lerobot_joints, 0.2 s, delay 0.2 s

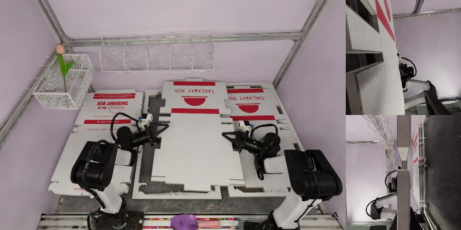R joints 5 104 32 75 -66 94, 349 -127 160, 35 94 1, -1 2 -100, 7. L joints -3 99 29 77 63 -91, 345 137 185, 41 -91 6, -10 2 100, 61. Camera -93 46 876, 60 8 -79, 9 -100 -3
{"right_j1.pos": 4.7, "right_j2.pos": 104.4, "right_j3.pos": 31.9, "right_j4.pos": 75.3, "right_j5.pos": -65.5, "right_j6.pos": 93.8, "right_grip.pos": 8, "left_j1.pos": -2.9, "left_j2.pos": 99.1, "left_j3.pos": 29.2, "left_j4.pos": 76.8, "left_j5.pos": 62.8, "left_j6.pos": -90.9, "left_grip.pos": 66}

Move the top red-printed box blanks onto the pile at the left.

{"right_j1.pos": 4.8, "right_j2.pos": 103.8, "right_j3.pos": 32.1, "right_j4.pos": 78.8, "right_j5.pos": -64.9, "right_j6.pos": 94.9, "right_grip.pos": 0, "left_j1.pos": -3.0, "left_j2.pos": 99.6, "left_j3.pos": 28.9, "left_j4.pos": 75.2, "left_j5.pos": 62.6, "left_j6.pos": -91.3, "left_grip.pos": 65}
